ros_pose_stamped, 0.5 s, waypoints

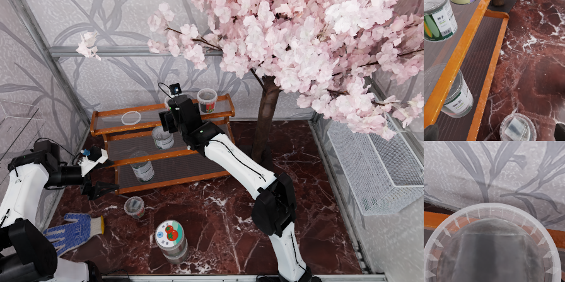R 493 61 312, 86 33 -39, 36 -93 0, 82. L 296 266 220, 34 -76 -54, -91 -41 0, 93. Camera -112 -58 887, 63 0 -77, -1 -100 0
right_pose: {position: {x: 0.4926, y: 0.0613, z: 0.3115}, orientation: {x: -0.819, y: -0.152, z: -0.545, w: 0.100}}
right_gripper: {position: 0.0825}
left_pose: {position: {x: 0.2957, y: 0.2663, z: 0.2203}, orientation: {x: 0.738, y: -0.477, z: 0.401, w: 0.259}}
left_gripper: {position: 0.0932}

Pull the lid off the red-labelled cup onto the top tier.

right_pose: {position: {x: 0.4968, y: 0.0620, z: 0.3093}, orientation: {x: -0.819, y: -0.148, z: -0.546, w: 0.099}}
right_gripper: {position: 0.0774}
left_pose: {position: {x: 0.2959, y: 0.2664, z: 0.2202}, orientation: {x: 0.738, y: -0.477, z: 0.401, w: 0.259}}
left_gripper: {position: 0.0934}
